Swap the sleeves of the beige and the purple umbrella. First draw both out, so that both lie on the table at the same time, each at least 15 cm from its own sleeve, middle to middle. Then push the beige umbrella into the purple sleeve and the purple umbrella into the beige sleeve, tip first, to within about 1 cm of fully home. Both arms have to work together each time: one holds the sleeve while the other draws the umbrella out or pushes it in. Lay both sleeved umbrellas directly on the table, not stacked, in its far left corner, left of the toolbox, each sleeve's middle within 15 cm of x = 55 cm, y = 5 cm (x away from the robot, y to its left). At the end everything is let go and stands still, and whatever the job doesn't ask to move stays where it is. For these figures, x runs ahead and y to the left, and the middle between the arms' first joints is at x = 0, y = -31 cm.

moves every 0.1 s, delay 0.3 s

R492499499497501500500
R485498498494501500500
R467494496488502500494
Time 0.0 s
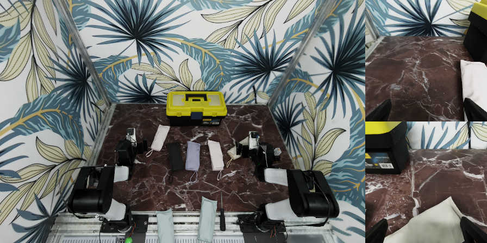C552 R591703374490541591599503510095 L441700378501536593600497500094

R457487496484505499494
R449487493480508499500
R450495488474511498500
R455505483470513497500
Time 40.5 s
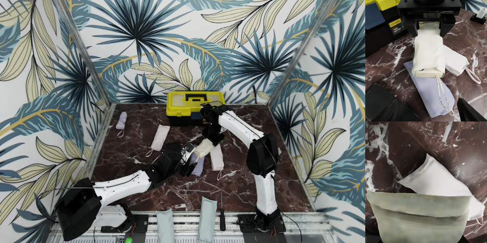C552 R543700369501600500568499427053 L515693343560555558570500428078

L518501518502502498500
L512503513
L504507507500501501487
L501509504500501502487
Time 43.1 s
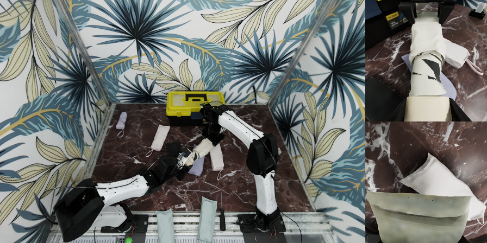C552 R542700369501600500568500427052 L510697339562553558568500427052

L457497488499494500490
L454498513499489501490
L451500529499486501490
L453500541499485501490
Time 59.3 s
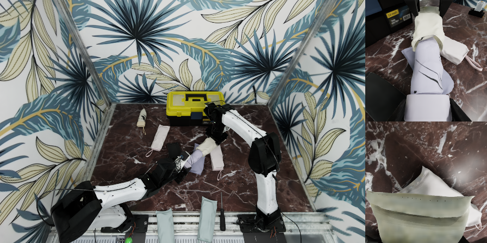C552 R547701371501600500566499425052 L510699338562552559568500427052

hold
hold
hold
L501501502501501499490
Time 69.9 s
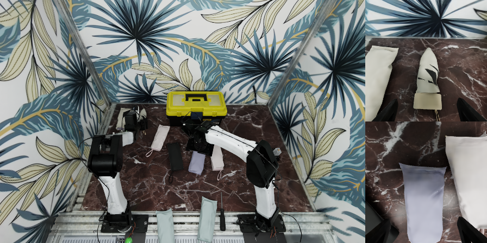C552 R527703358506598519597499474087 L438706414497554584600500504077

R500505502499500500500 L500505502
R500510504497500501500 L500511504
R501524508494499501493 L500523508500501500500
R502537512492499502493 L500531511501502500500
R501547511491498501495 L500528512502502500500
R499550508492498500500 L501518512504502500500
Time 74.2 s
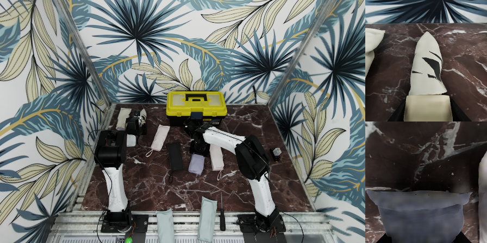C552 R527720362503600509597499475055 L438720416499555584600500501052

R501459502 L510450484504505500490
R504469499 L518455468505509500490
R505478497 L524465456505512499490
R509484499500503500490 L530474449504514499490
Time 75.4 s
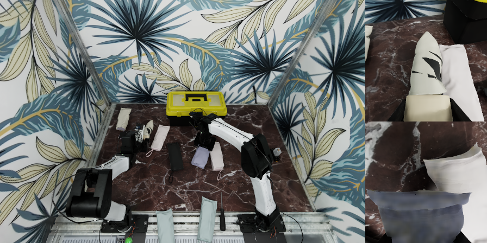C552 R536709366506600505591496459055 L453701376520557580597499477052

R530477511501528503490 L549491453502518498490
R526478509501525503490 L550493454501518498490
R523480507501522502490 L549495455501517498490
R514483502501515502490 L549498458501515498490
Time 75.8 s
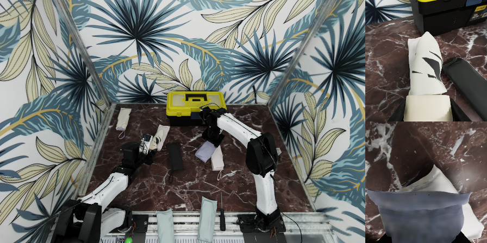C552 R546705371506600502577497436055 L467698358535554576591499459052

R507486500501510501490 L549500461501514498490
R502488498502506501490 L549501467501512498490
R500488499502504501490 L549499473501510497490
R500489500502503501490 L544495490502506496490
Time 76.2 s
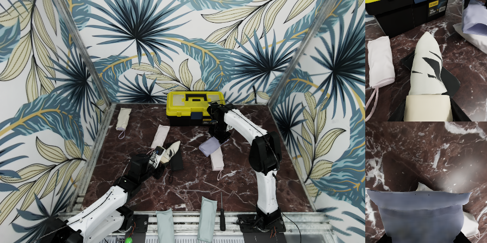C552 R553703374506600501563497422055 L484698341552554566579499438052

R500489500502502501490 L539491504503502495490
R500489500502502501490 L534484520505498493490
R500491500 L534473530508497491490
R500494500 L534465531509497488490
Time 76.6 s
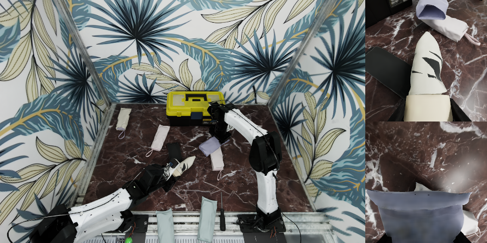C552 R553702374506600500560497420055 L497705328560560553567499425052

L531464528510498488490
L524468521508498489490
R500502500 L519473516507499491490
R500502500 L517475513506499491490
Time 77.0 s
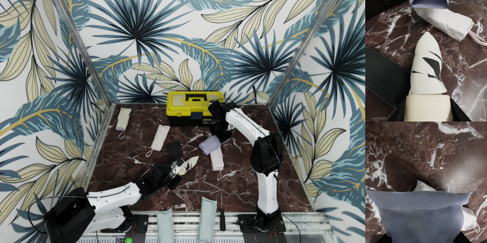C552 R553699374505600502559499419055 L502707331558562552567499426052

R500502500 L516475513506499492490
L516476513506499492490
L516476512506499492490
L514478511505499492490
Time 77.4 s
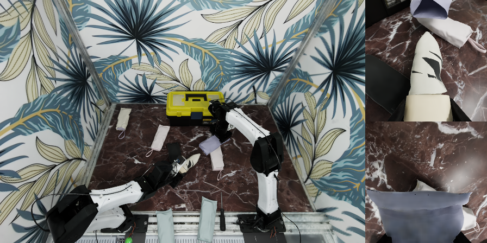C552 R553699374505600502559499419055 L504705333559560554568499426052

L510483507504499494490
L505490504503499496490
L502497501
hold
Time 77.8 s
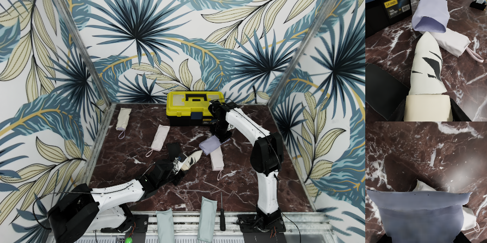C552 R553699374505600502559499419055 L507701336562555557568499427052

L499503499
L498504499
L499503499
L499503498
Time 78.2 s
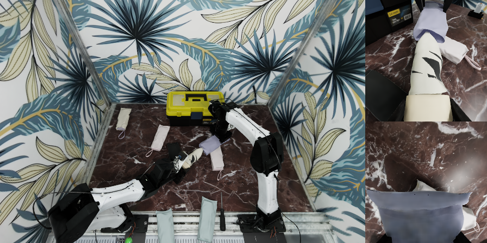C552 R553699374505600502559499419055 L508699337563551558569498427052

L499503499
L499503499
L498503499
L498503499
L502501500
L505499501
L504499501
L504496502
L503494503
L503493503
L503493503
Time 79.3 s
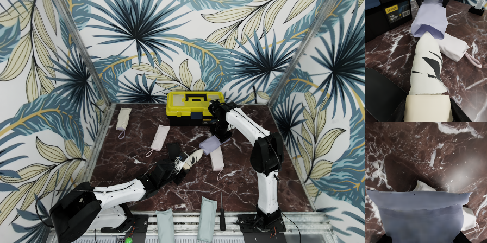C552 R553699374505600502559499419055 L508700336562553557568498427052

L503493503
L503494502
L502497501
hold
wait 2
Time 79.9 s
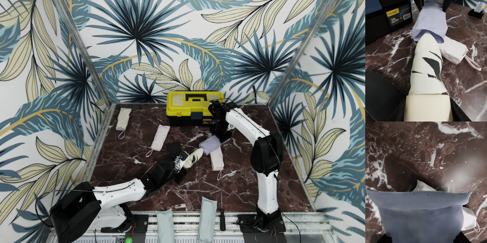C552 R553699374505600502559499419055 L509699337563552558569498427052

R496501498500498500490
R493501497
R487501495500496500490
R483500493500495500490
R479499491500493500490
R479500491500493500490
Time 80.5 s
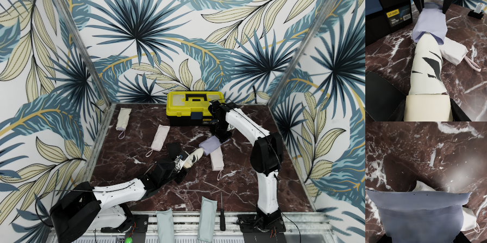C552 R553700373505600502559499420055 L509698337563551558569498427052

R483500492500494500490
R486500493500495500490
R491500496500497500490
R494500497
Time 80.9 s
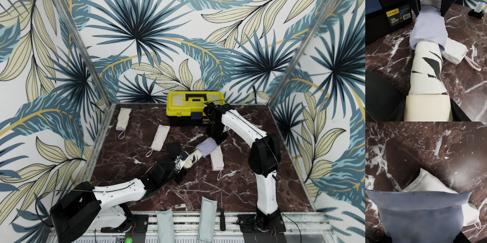C552 R547700371505600502564499423055 L509699337563552558569498427052

R497500498
R498500499
R498500499
R498500499
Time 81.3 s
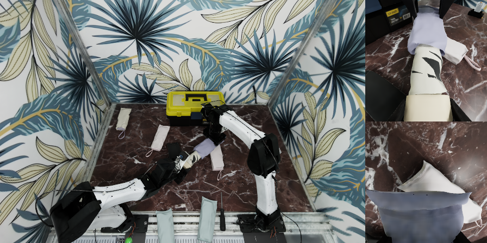C552 R545700370504600502566499425055 L509699337563552558569498427052

R498500499
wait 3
L501500502
L502500504500501499490
L506500509500503498490
L510501513500504497490
L516500519500504497490
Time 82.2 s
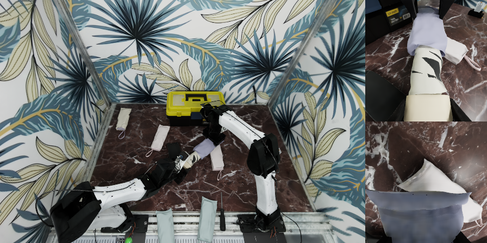C552 R544700369504600502567499425055 L510699337563552558569498427052

R500498500 L521500521501504498490
R500498500 L525499523501503499490
R500498500 L526500524
R500498499 L526500524
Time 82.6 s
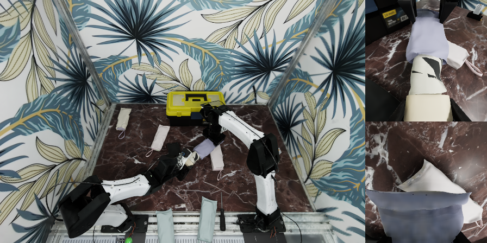C552 R545700370505600502567498425055 L513699341565551556567496426052

R500498499 L525500523
R500498500 L520501519
R499498499 L517501515
R499498499 L511502510
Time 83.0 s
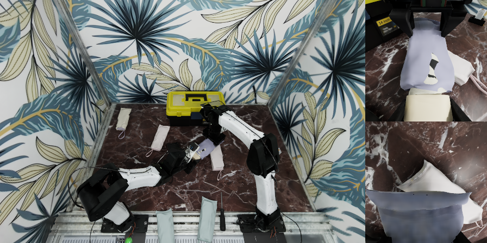C552 R545700370505600502567498426055 L521699348566551556566496425052

R499498499 L507502507
R499498499 L503502503
R499498499 L501502501
R499498499 L501502501
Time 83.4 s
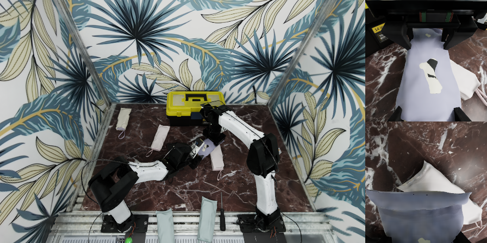C552 R545700370506600503567498426055 L528699354566551556566496425052

R499498500 L501502501
R499498500 L501502501
R499498499
R499499499 L500502500
R498499499 L500502500
R498499499
R498499499
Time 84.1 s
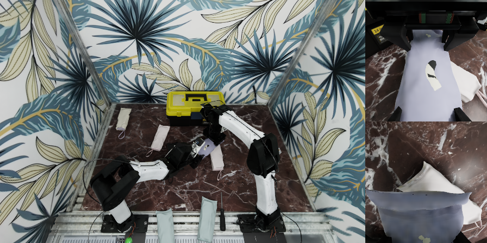C552 R545700370506600503566498425055 L529699355566550556566496425052

R498499499
R498499499
R498499499 L499502499
R498499499
R498499499
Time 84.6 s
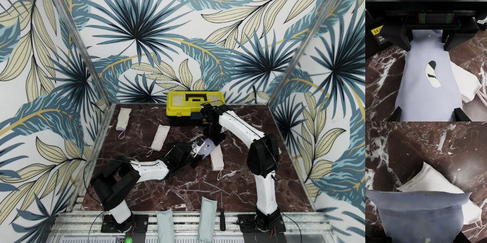C552 R545700370506600503566498425055 L529699355566550556566497425052

R498499499 L499502499
R498499499
R498499499 L500502499
R499497499500499501535 L500502499
R499494499500499501535 L500502499
R499479499501500501529
R506466504504501498500 L499496500
R512453508509502499500 L498490500503499496490
R515448507511502499500 L496488500504498495490
